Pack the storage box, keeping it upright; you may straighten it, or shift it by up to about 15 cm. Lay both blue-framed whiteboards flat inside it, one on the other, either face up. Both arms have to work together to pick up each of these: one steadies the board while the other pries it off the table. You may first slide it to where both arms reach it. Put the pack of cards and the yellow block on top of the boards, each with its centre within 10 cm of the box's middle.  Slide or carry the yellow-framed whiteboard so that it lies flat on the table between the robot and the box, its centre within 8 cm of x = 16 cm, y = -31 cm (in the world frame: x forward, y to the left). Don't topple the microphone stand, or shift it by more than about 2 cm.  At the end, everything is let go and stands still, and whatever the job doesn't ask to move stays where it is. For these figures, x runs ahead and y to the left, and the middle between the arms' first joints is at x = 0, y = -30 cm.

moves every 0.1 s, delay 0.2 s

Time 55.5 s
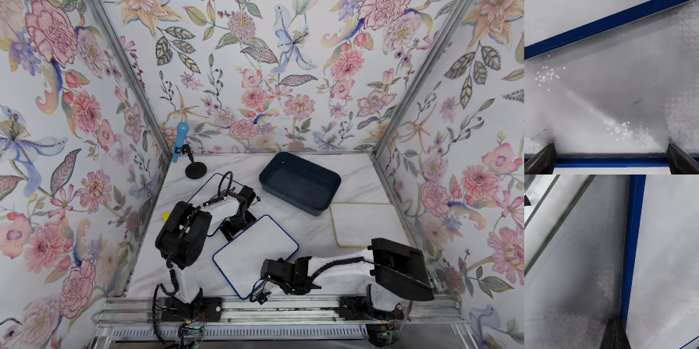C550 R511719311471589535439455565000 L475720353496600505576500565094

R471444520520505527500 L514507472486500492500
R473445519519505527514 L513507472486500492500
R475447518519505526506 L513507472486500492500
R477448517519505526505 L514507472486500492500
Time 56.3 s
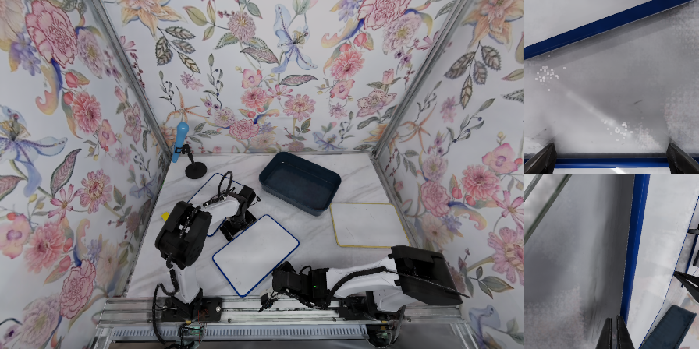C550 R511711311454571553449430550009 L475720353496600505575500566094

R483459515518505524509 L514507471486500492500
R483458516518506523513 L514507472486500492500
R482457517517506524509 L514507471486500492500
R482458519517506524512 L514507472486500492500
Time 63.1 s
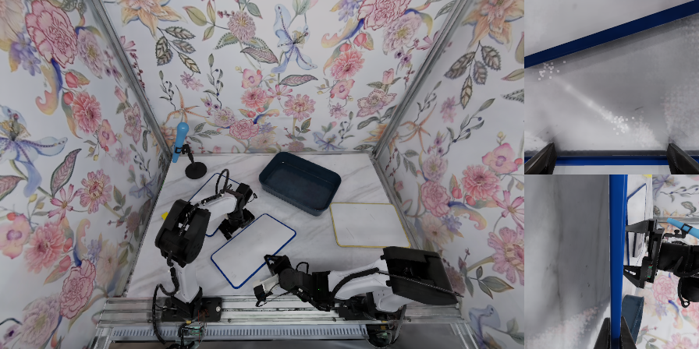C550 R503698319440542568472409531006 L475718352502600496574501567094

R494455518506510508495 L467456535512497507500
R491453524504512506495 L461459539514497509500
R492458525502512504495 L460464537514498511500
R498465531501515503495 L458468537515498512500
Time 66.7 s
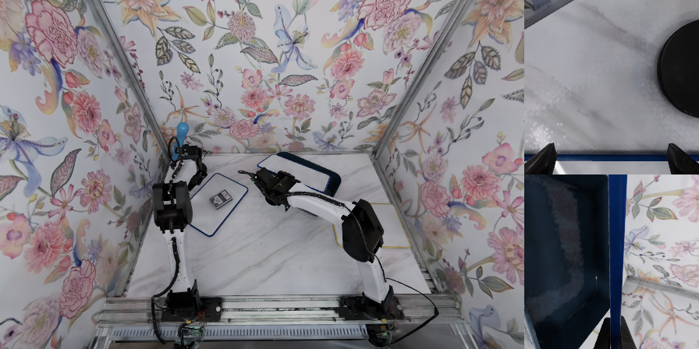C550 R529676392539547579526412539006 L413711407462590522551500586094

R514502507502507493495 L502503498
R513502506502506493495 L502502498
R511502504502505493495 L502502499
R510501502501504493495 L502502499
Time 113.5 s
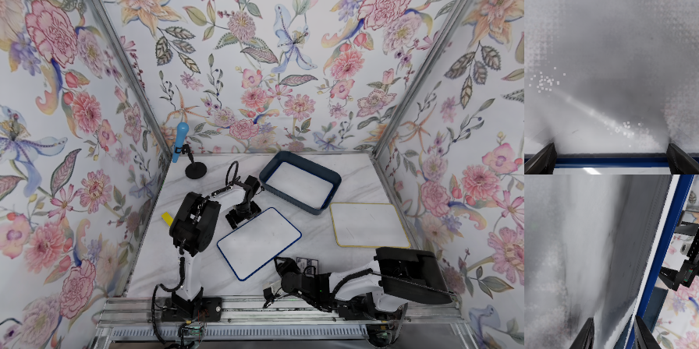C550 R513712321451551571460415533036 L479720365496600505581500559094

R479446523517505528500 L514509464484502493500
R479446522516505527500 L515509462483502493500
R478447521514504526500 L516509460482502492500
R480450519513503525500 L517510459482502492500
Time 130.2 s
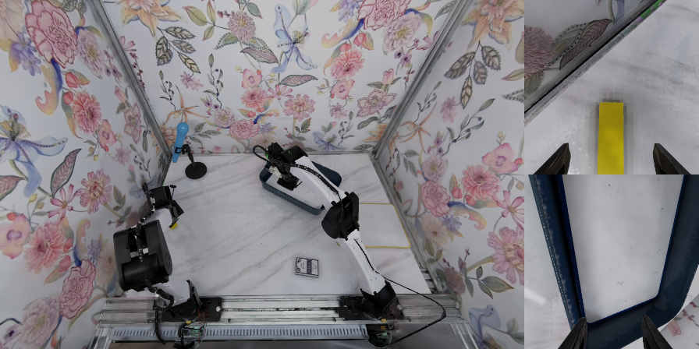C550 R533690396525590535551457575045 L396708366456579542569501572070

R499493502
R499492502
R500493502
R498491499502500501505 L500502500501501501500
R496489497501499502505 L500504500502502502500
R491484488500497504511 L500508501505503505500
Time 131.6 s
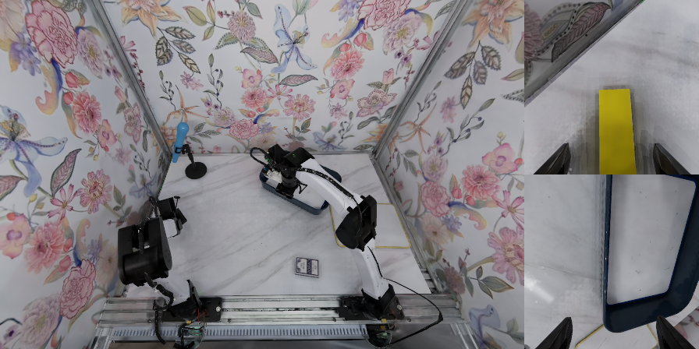C550 R529680377511594532546467583073 L397719364454575547572501569070

R492504457493489508506 L497501507504501503500
R494507457493489507500 L498500507504501503500
R495510458494489507505 L498500505503501502500
R497514457493489507505 L499501504
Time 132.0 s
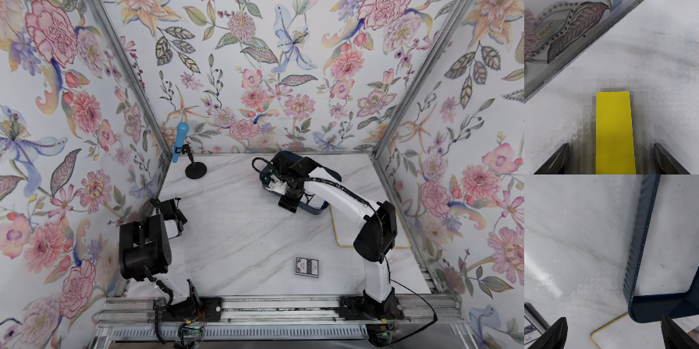C550 R529680364503596527541474587078 L396720365453573549572500569070

R499515457493490507500 L500501502
R500516459493490507500 L500501502
R501518460494490507500
R502520460493490506500
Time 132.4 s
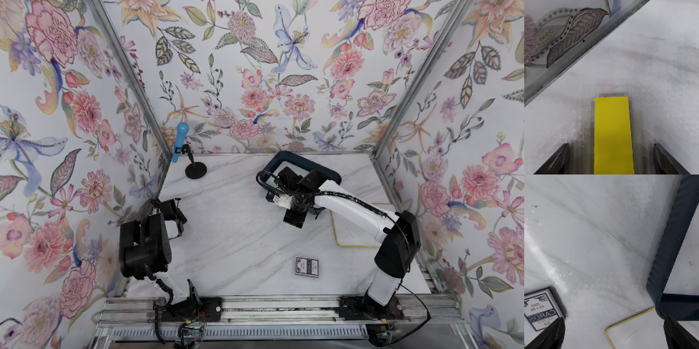C550 R531683351497598522535481592082 L396720365452572550572500569070

R504522460494491506507
R504524461494491506507
R505525462494491506500
R505527464493491506500
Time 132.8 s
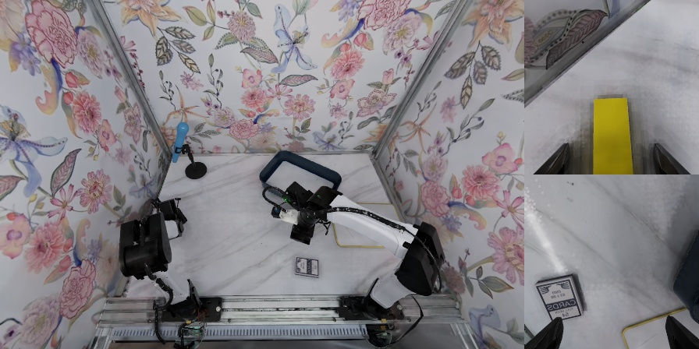C550 R536690336490598516528487595088 L396720366452572551573500568070

R505528466494492506500
R505528468494492505500
R501521477495493504500
R499518482496494504505
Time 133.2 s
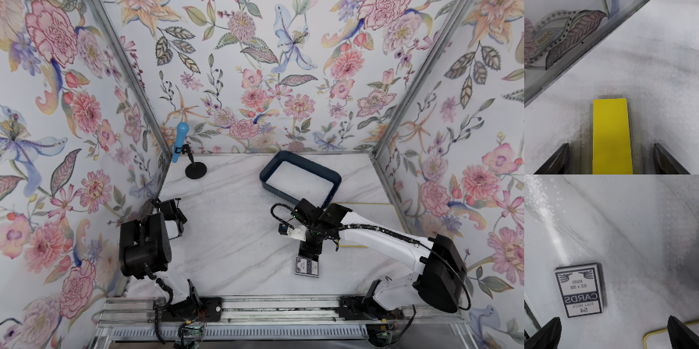C550 R540697326487598511524492597088 L396720366452571551573500568070

R498518485496495504505
R501519484496495503500
R501517485496495502500
R500514487497495502500
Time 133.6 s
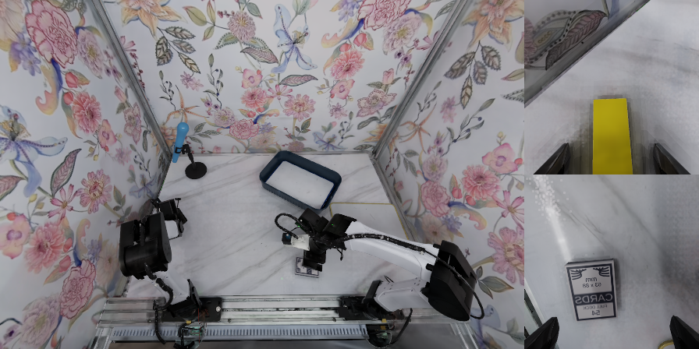C550 R541702322484598509522495597093 L396720366452571551573500568070

R499512488497495502500
R499511489497495502500
R500511489496496501500
R500511489496496501500
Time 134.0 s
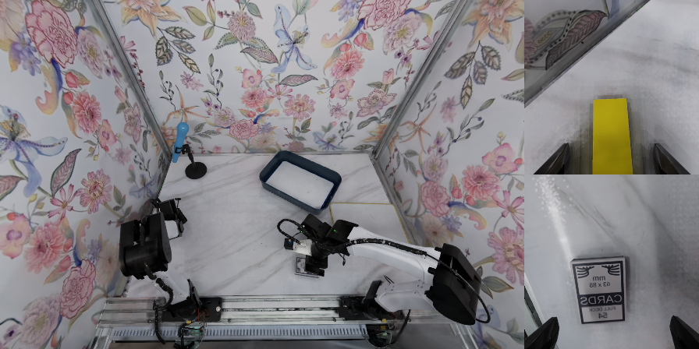C550 R542705320482598508520495598093 L396720366452571551573500568070

R501511489496496501500
R500509490496496501500
R499507492497496500500
R498505493497496500500
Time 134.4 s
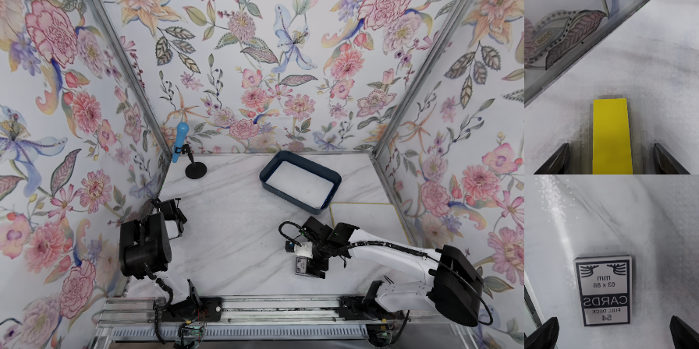C550 R543707318481598507519497598093 L396720366452571551573500568070

R498505494497497500500
R499505494497497500500
R499505494497497500500
R500505494497497499500
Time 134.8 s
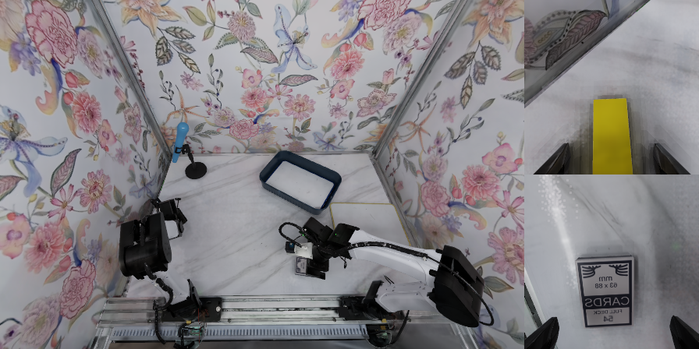C550 R542707318480598507519497598093 L396720366452571551573500568070

R500505495497498499500
R501504497
R501503498
R501502499
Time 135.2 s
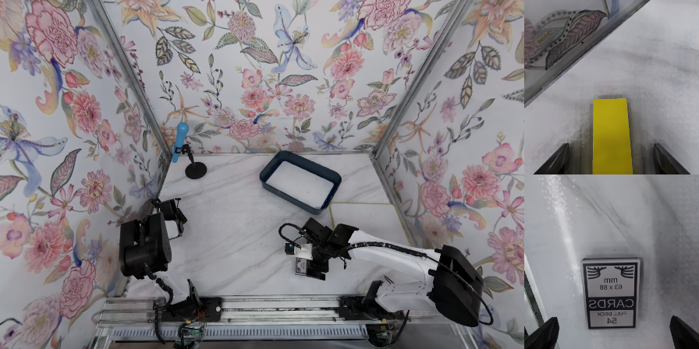C550 R542708317480598505516499599093 L396720366452571551573500568070

hold
hold
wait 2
L501500499499500500481
L501500499499500500481
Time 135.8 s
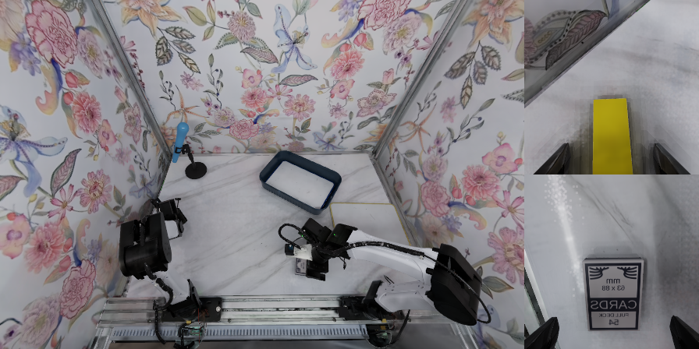C550 R542708317481598504516499599093 L396720366452571551573500568070

L501500500500500500490
hold
hold
hold
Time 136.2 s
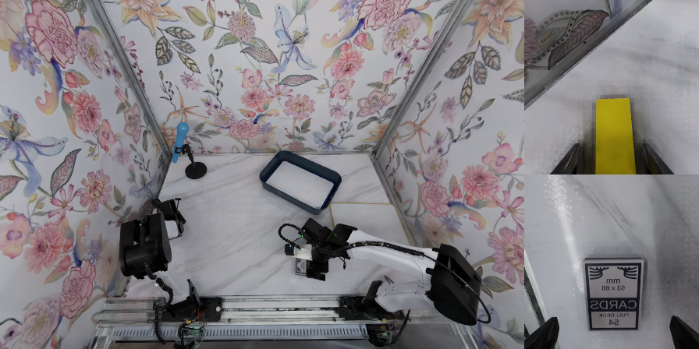C550 R542708317481598504516499599093 L395720365451571550573501569052

L501500500500500499482
L501500500500500499482
L501500500500500499491
hold
hold
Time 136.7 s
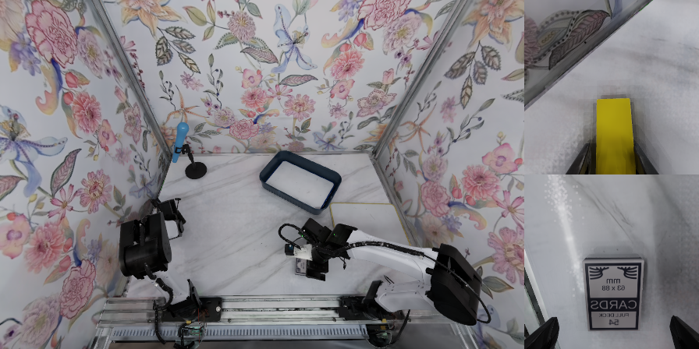C550 R542708317481598504516499599093 L395720365451571550572502569035

hold
L501500500500500499483
L501500500500500499483
L501500501500500499490
L501499501500501500490
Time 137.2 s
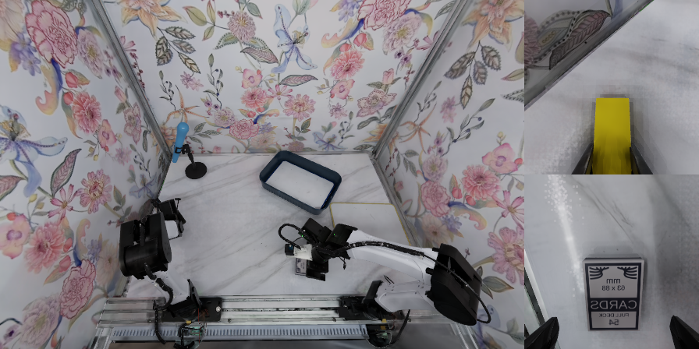C550 R542708317481598504516499599093 L395720365451571550572501569028

L500499501500501500490
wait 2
L501496501
L501493501
L500482501
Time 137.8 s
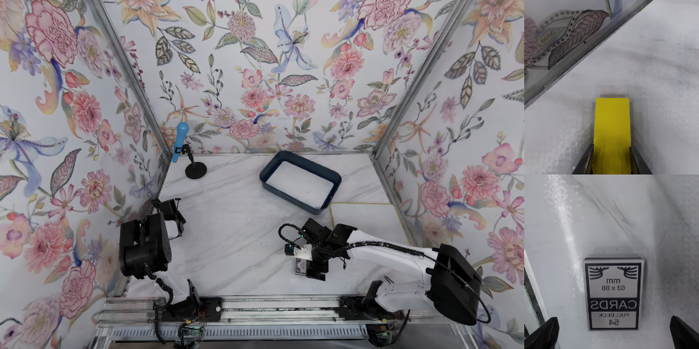C550 R542708317481598504516499599093 L396720366452572550572501569028

L499471501
L497459501
L493447504503498504490
L489452507505497506490
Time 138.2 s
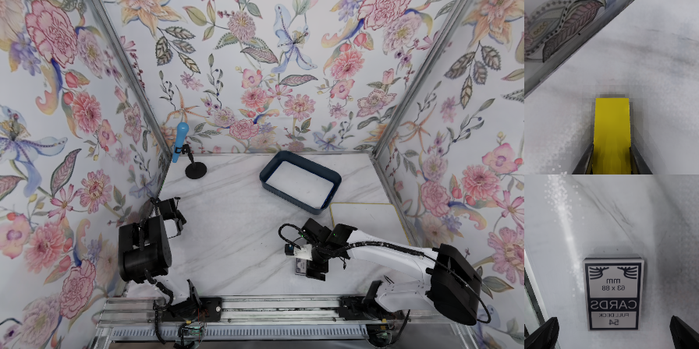C550 R542708317481598504516499599093 L398716364458577548575500567028

L489465507506497507490
L490480504504497506490
L489485505504497506490
L488482507506497507490
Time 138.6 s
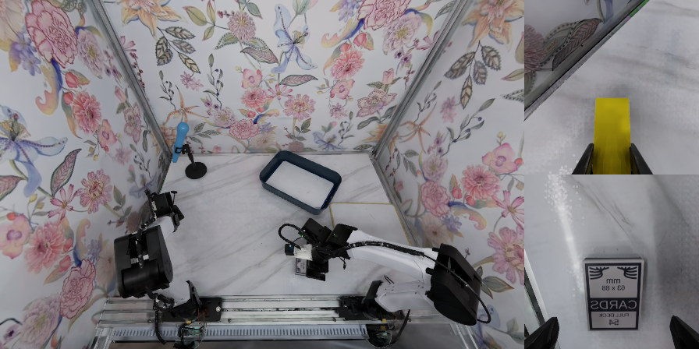C550 R542708317481598504516499599093 L399710364458577547575500566028

L488481509507497507490
L488481509507497507490
L489482509506497507490
L492485508505498505490
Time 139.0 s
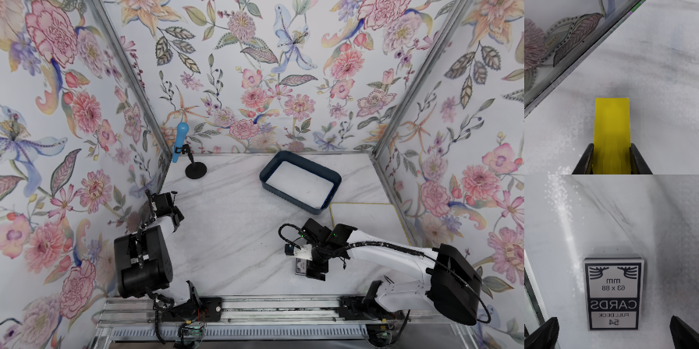C550 R542708317481598504516499599093 L398709364456576548574500567028

L494489506504499503490
L497494503
L499498501
hold
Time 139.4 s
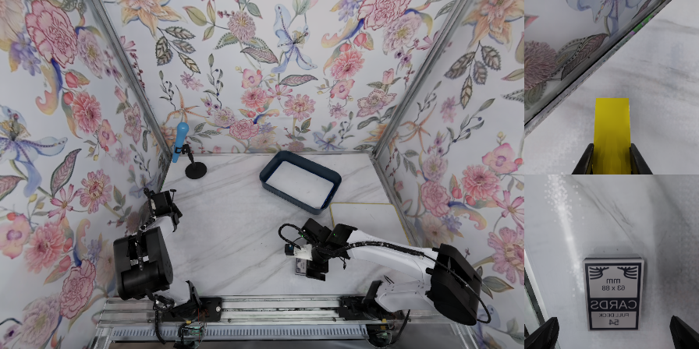C550 R542708317481598504516499599093 L396706366452572551573500569028

L502502500
L501502499
L501502499
L501502499
L501502500
L501502499
L501502499
L501502500
L503498504
L504494508499502500490
L508487519499505500490
L513484527499507499490
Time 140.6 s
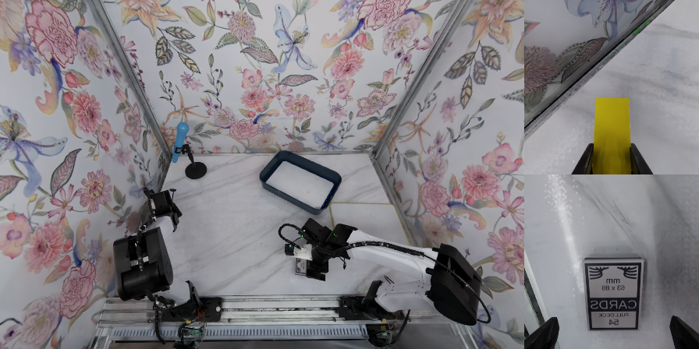C550 R542708317481598504516499599093 L396704367452571551573500568029

L519486532497509499490
L522492531495510498490
L524497528494511498490
L525500527494511498490
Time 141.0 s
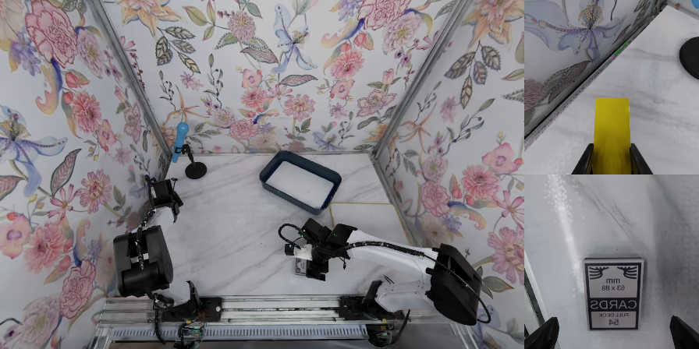C550 R542708317481598504516499599093 L400694380456568558579499561029

L527500528494511498490
L529500531494511498490
L521505520494508498490
L522506518494508498490
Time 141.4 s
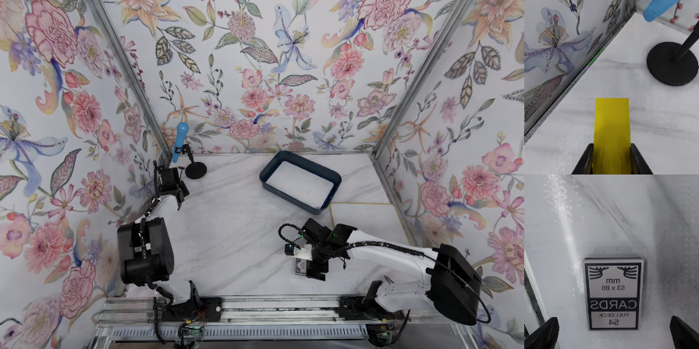C550 R542708317481598504516499599093 L407690389462569562585499553029

L525507519494509498490
L530505527495511499490
L525506520496509499490
L526507518495509499490
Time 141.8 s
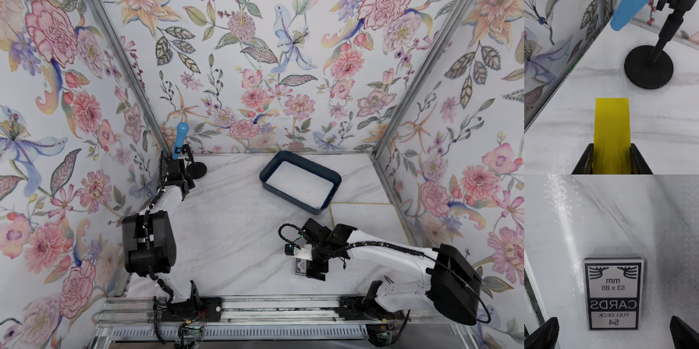C550 R542708317481598504516499599093 L415687399469569565590499544029

L528508518495509499490
L533505526495511499490
L527508518495509499490
L528509516495509499490
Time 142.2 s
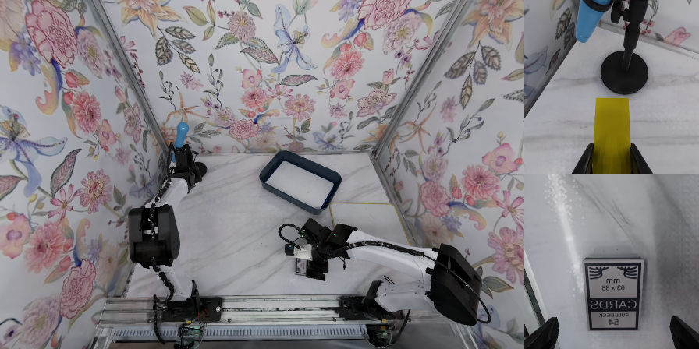C550 R542708317481598504516499599093 L423685406475569568593500536029

L530511515495509499490
L536510521495510499490
L530511516495509499490
L531512514495509499490
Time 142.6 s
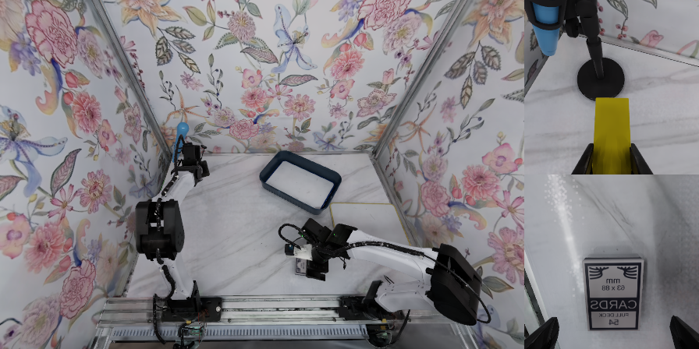C550 R542708317481598504516499599093 L432683413481569569596500527029

L532513513495509500490
L538512518495510500490
L531513513495508500490
L533515511495509500490
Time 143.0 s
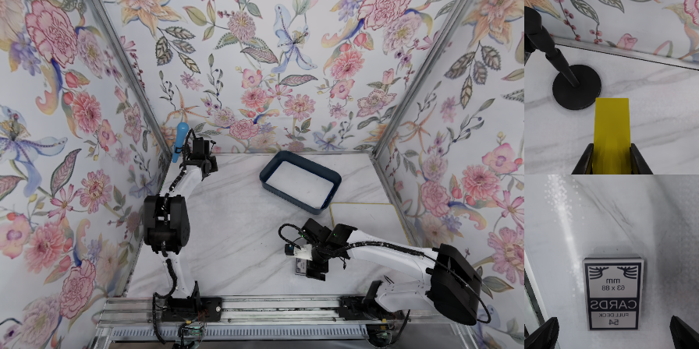C550 R542708317481598504516499599093 L442682419487569571598500518029

L533516510495509500490
L539515514496511500490
L531515510496508500490
L535516507495509500490
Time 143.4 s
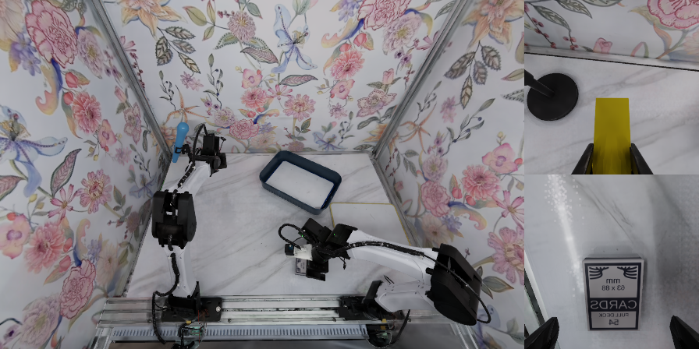C550 R542708317481598504516499599093 L452682424493569572600500510029

L536517507495509500490
L542516511496511500490
L533518506495509500490
L534520504495509500490
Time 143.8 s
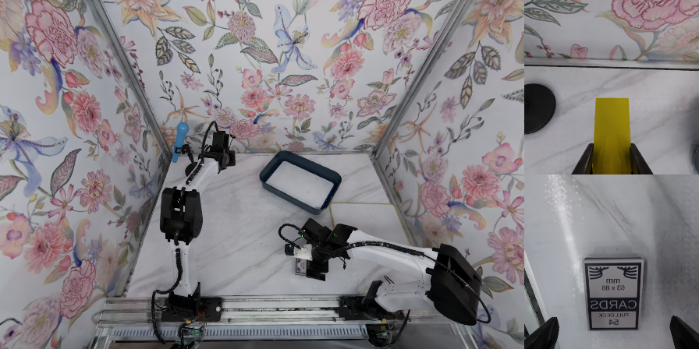C550 R542708317481598504516499599093 L461682427498569572600501502029

L535520503495509500490
L543520506496510500490
L533520504495508500490
L536521501495509501490
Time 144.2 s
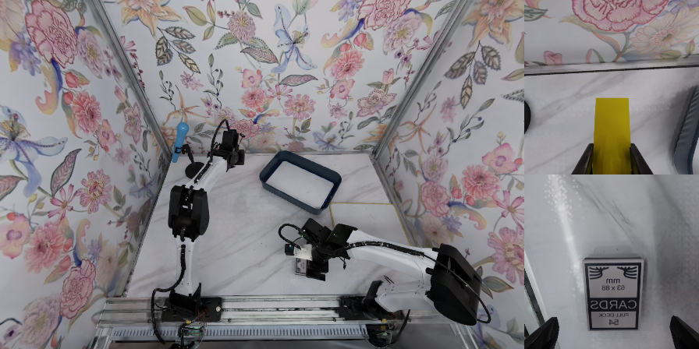C550 R542708317481598504516499599093 L471683429505569572600500493029

L537522500495509501490
L543522501496510501490
L532522500496508501490
L535524497495509501490
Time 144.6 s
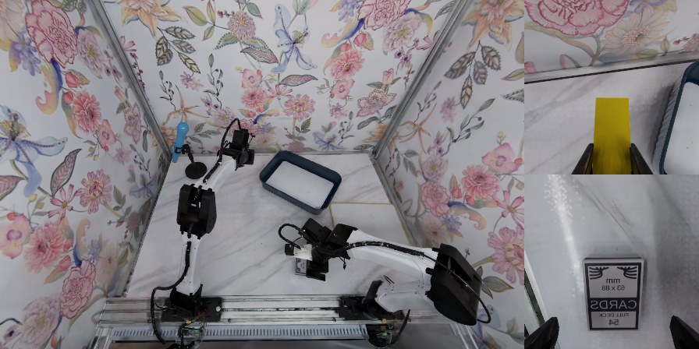C550 R542708317481598504516499599093 L483684431511569572599500484029

L536524496495509501490
L543524497496510501490
L531523497496508501490
L534526494495508501490
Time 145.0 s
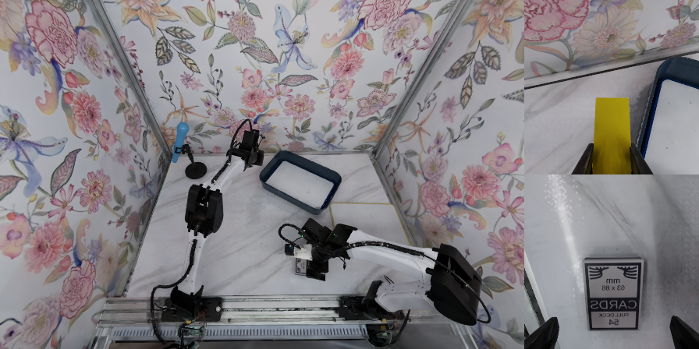C550 R542708317481598504516499599093 L496686431518569570597501475029

L536526493495509501490
L543527493496510501490
L531526493496508501490
L534529490495509501490
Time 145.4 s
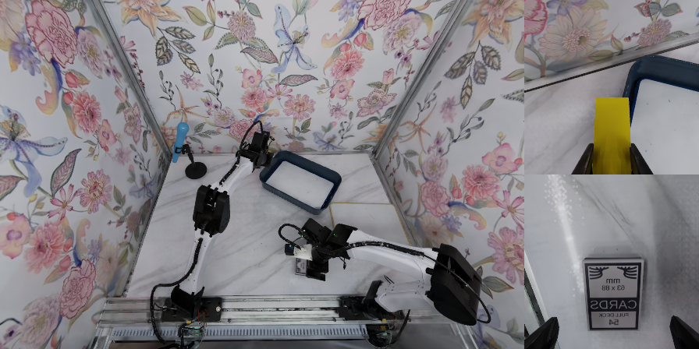C550 R542708317481598504516499599093 L507688430524569569594501467029

L535529489496509501490
L541529489496510501490
L530528491496507501490
L533530489496508501490
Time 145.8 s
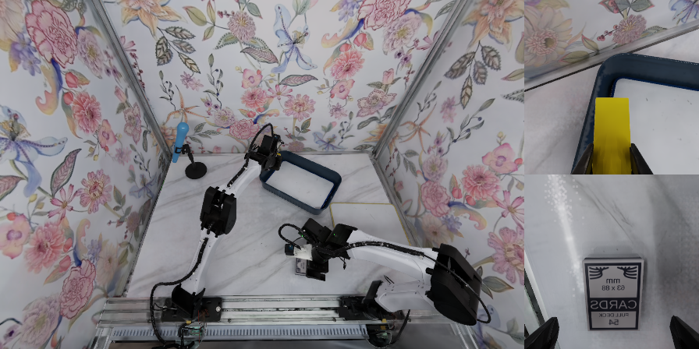C550 R542708317481598504516499599093 L516691428528569566592501460029

L533533487496509502490
L534533488497509501490
L533540487497509501490
L533545486497508501490
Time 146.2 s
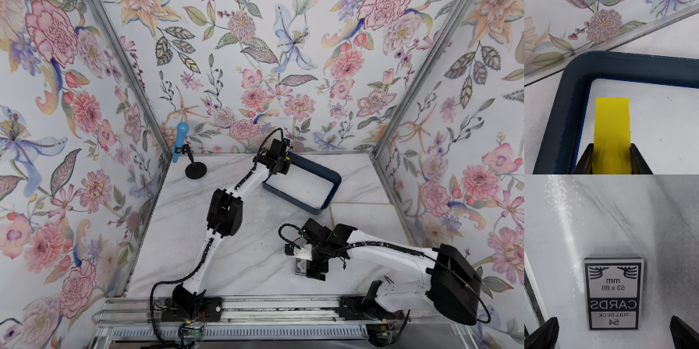C550 R542708317481598504516499599093 L526695425533570564588501453029

L525546490498506500490
L516551493497504501490
L507551496497503501490
L504546499498502501490
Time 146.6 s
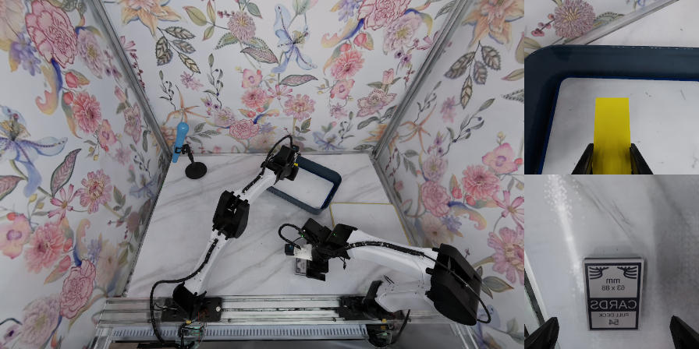C550 R542708317481598504516499599093 L535703421537570561585501447029

L502540500
L502535500
L502532500
L501532499
